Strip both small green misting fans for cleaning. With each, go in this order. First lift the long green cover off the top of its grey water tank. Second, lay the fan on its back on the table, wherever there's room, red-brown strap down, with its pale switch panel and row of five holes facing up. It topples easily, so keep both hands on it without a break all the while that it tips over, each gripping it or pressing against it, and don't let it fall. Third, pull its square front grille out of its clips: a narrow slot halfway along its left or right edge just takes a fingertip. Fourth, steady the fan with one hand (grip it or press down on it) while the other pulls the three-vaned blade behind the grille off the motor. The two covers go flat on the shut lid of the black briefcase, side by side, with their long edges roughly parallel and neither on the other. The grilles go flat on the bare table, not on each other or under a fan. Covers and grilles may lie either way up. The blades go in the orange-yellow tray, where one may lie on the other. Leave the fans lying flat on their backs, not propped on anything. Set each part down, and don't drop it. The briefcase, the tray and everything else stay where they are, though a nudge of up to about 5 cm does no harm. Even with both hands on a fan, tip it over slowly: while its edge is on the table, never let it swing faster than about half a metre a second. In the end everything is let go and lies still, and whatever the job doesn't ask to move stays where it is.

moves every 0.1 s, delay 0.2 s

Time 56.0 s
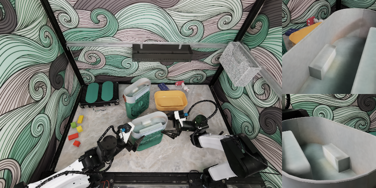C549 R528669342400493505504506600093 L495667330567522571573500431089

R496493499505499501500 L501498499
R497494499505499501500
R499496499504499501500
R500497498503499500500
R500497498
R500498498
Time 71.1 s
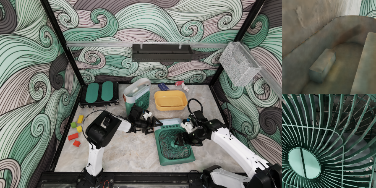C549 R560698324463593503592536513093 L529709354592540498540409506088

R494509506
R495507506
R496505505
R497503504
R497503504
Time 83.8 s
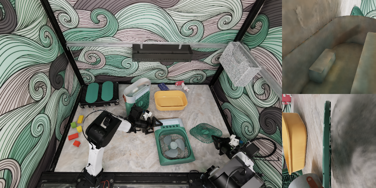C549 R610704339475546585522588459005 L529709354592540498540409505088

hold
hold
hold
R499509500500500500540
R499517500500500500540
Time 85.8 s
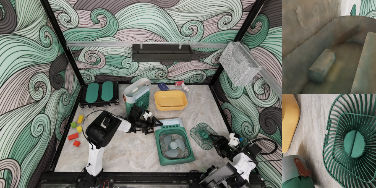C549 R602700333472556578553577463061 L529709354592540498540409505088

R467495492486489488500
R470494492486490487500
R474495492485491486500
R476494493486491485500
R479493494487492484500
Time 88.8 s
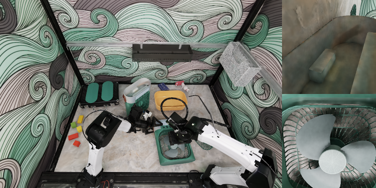C549 R549689326495598520599502515061 L529709354592540498540409505088

R502500500
hold
hold
hold
hold
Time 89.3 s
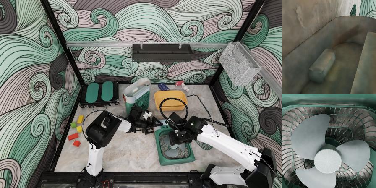C549 R550689326498598520599499514061 L529709354592540498540409505088

R498515500
R498527501
R498537501
R498537502
R495525504
R495520504501500503500
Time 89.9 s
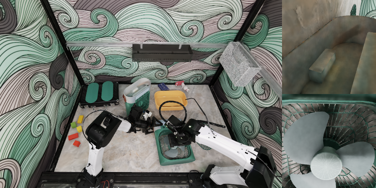C549 R551698325499598519599498515061 L529709354592540498540409505088

R496518503501500503500
R498520501
R499519500
R499517500
R499515500
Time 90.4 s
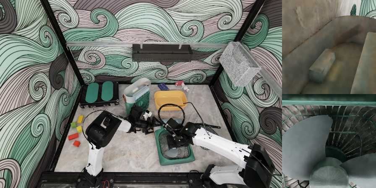C549 R550703326498598520599499515061 L529709354592540498540409505088

R499515499
R500515499
R500514498
R500511498
R500509498
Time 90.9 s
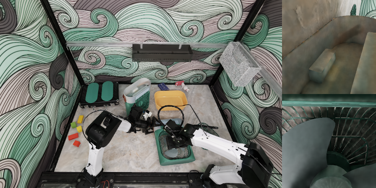C549 R549707326497598521599500515061 L529709354592540498540409505088

R501507498
R501507497
R502507497
R502507497
R502507497
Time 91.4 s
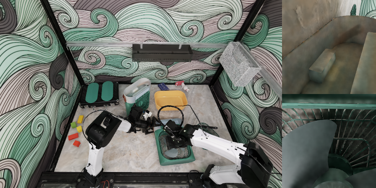C549 R549707327497598521599500514061 L529709354592540498540409505088

R502506497
R502505497
R502505496
R502504496
R502504496
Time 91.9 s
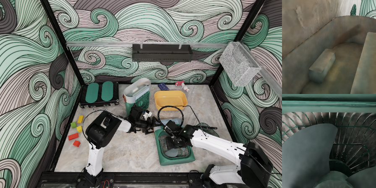C549 R549708327496597522599501515061 L529709354592540498540409505088

R503504496
R503504496
R502504496
R502504496
R502504496
R503504496
R502504496498499499492
R503504496498499499492
R503504496498499498484
R504504496498500498484
R502503496498500499484
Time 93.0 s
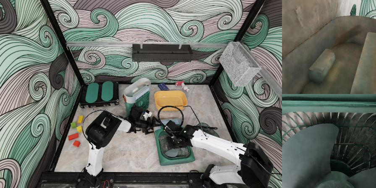C549 R549708327496597522599501514051 L529709354592540498540409505088

R500503497498499500484
R500503497498499500484
R500503497498499500492
R500503497498500500492
R500488497498500500492
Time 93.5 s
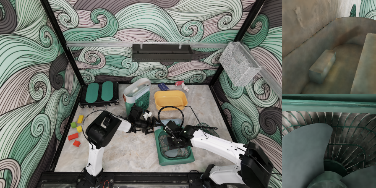C549 R550708327497597522599500514042 L529710354592540498540409505088

R500473497
R500451498
R499431499
R501443498
R505465495
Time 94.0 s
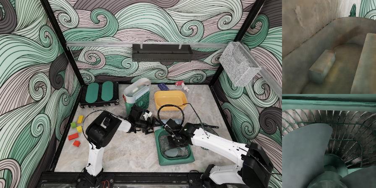C549 R548699327497598520599500514042 L529710354592540497540408505088

R509486492
R506491494
R502490498
R500489500
R499489501
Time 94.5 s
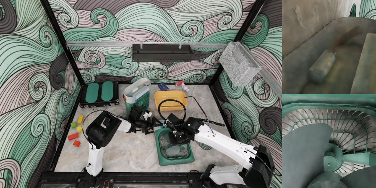C549 R549693326498598518599499514042 L529710354592540497540408505088

R498490502502499502490
R499493502
R499497501
hold
hold
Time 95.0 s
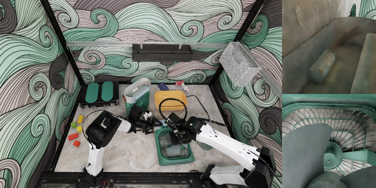C549 R549690326497598520599500515042 L529710354592540497540408505088

hold
R499499502500492500490 L500498501500500500514
R499497503500484500490 L500497501500500500506
R498493509500477500490 L500497500500500500505
R496489513500473500490 L501496500
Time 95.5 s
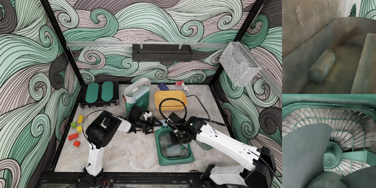C549 R550690326496598519598500520042 L529710354591540497540409506092

R495485524500477500490 L500496500
R495485532500481499490 L498496500
R496488536499484498490 L497496500
R498490537499490498490 L495495499
R499492537499496498490 L491494498
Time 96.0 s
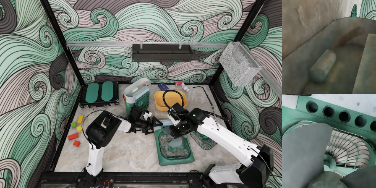C549 R549683338491597520591500541042 L529710354591540497540409506092

R500493538499500498490 L488493498
R501498525 L488493498
R503500526498504498490 L486490498
R506501529498507498490 L484486498
R507500540499510499490 L481483497
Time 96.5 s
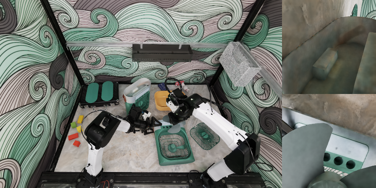C549 R549678352491597521591499542042 L527710354591541498541409506092

R506503530499508499490 L486483498
R508505529499508499490 L489472493506502500500
R510506531499509499490 L492463488510501501500
R511506540499512499490 L491452484514501502500
R510508531499510499490 L498452490515502499500
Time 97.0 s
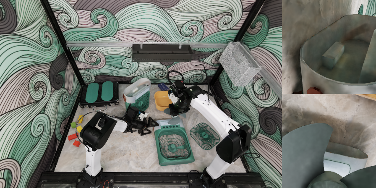C549 R551676365493597523595499533042 L520710351588547498547413512093

R511512529499508499490 L501450495520503497500
R513513530500506499490 L501455494523502497500
R515513540501505500490 L498457490524502499500
R512513532501504500490 L502456495523503496500
R509517533502501500490 L503453502524503495500
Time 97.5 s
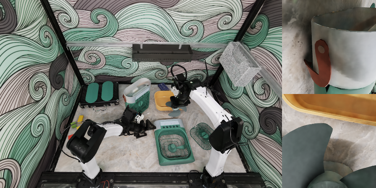C549 R556677379495597525597500523042 L515706344581558505557419508093

R506518535502498501490 L500456504525502496500
R506519545504496502490 L498455502526502497500
R505518537503497501490 L502455503524503495500
R507520536502499501490 L501454508524503495500
R506519537502501501490 L499454510525502496500
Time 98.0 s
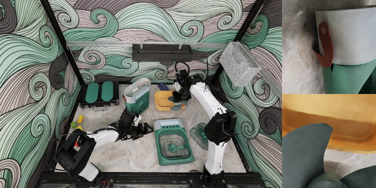C549 R562682392495596527598499521042 L510702342576563516564423497093

R506520544503502502490 L496452510526502497500
R505520532 L500453510524503495500
R506527529 L500451513524503495500
R505530530500500502490 L497451516525502496500
R504535537 L494447518527502497500
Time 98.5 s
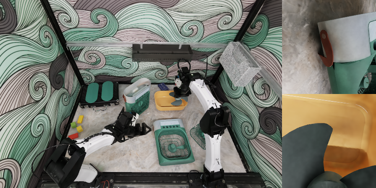C549 R566687404495595529598499519042 L505698343570565527570430488093

R502546528498499502490 L491442521529502498500
R500553516495499500490 L489441524529501499500
R497552506493499500490 L490441525529501499500
R496554504492499500490 L489434529532501500500
R496560503490499499490 L487427534535500500500
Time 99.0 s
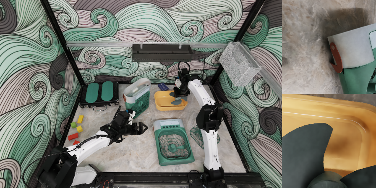C549 R568699412495596527598500518042 L498694346562567540578440479093

R496549501492499500490 L493430529531501498500
R496534501495500500490 L501438522526503495500
R497515501 L500438522527503497500
R497509501 L494433527531501500500
R496509501 L489427532536500502500
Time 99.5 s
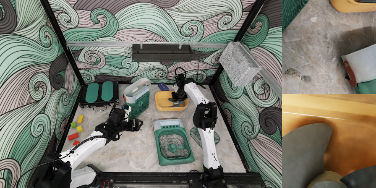C549 R568711412496598520598500519042 L492689352555565552583452473093

R496510501 L495429527533501499500
R497510500 L496429528534501500500
R497509499 L496427530536500500500
R497508498 L499429527533501498500
R498507498 L498426528536500499500
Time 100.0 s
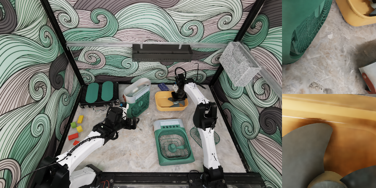C549 R568712413496598521598500519042 L485685358544562565590469469093

R498506498 L502430522531502496500
R499505498 L499428524533501498500
R499505498 L497429524534500499500
R500504498 L497430524534500499500
R500504498 L498432522532501498500
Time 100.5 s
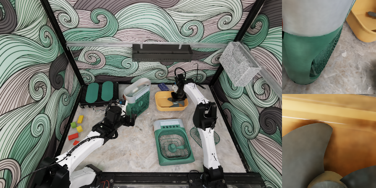C549 R567712413495598521598501519042 L481679364537554576593483467093

R500504498 L498435519529501497500
R500504498 L499437517527502497500
R500504498 L501440514525503497500
R500504498 L502442513524503496500
R500504498 L502443512523503496500
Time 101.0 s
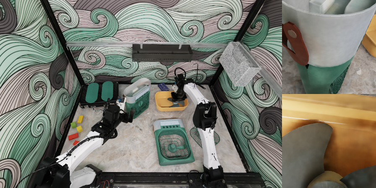C549 R567712413495598521598501519042 L478674369531544584595494468093

R500504498 L502444512523503496500
R500503498 L503446511522503496500
R500503498 L505448509521504495500
R500503498 L506449507519504494500
R500503498 L506450506518504494500
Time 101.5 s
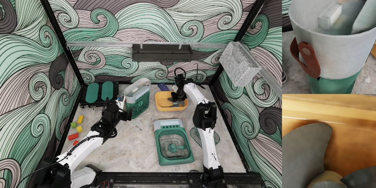C549 R567713413495598521598501519042 L476672372528540587595500469093

R500502499 L506450505518504493500
R500502499 L507450505518504493500
L507452504517504493500
L507457503515504494500
L506465503511503495500
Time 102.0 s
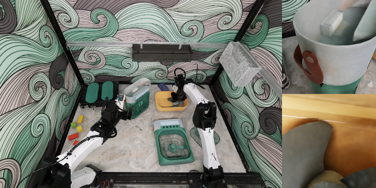C549 R567713413496598520598501519042 L476668372529535589595501469093

L504475503508502496500
L503484503505501497500
L501493501503501498500
L500498500
hold
